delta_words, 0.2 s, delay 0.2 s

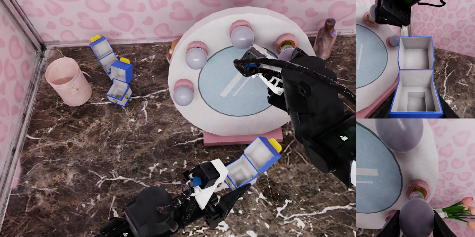R 137 592 428, 1 37 93, 56 -77 30, 41. L 19 678 235, 84 15 53, 53 0 -85, 46. Camera 856, -12 87 47, 99 13 0

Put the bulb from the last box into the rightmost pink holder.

R up 2 away 2 tipaway 0 close 6 L right 1 near 1 tipnear 1 tipright 1 close 2
